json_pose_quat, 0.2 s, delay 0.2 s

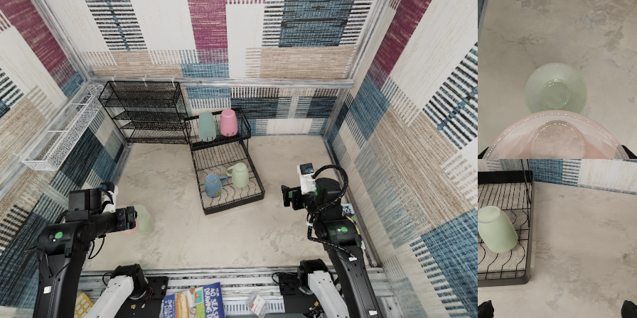R 262 -269 253, 85 17 -50, 20 -98 1, 93. L 176 325 229, 54 7 -84, 13 -99 0, 82. Camera -116 -62 882, 63 -1 -78, -3 -100 -1
{"right": {"position": [0.262, -0.269, 0.253], "rotation": [0.048, -0.862, -0.090, -0.497], "gripper": 0.093}, "left": {"position": [0.176, 0.325, 0.229], "rotation": [0.020, -0.957, -0.064, -0.283], "gripper": 0.082}}

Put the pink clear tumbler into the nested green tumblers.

{"right": {"rotation": [0.048, -0.861, -0.090, -0.497]}, "left": {"position": [0.171, 0.327, 0.234], "rotation": [0.021, -0.953, -0.061, -0.297], "gripper": 0.040}}
